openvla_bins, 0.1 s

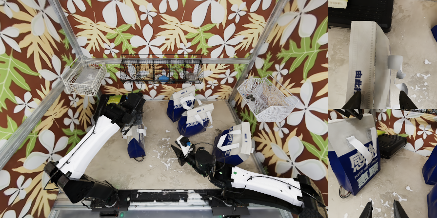R 56 182 654, -66 -39 65, 73 -52 43, 27. L -166 56 688, -13 12 98, 98 -14 14, 48. Camera 839, -1 -66 -75

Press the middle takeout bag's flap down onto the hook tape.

128 128 128 128 128 128 74 127 130 131 129 128 128 130
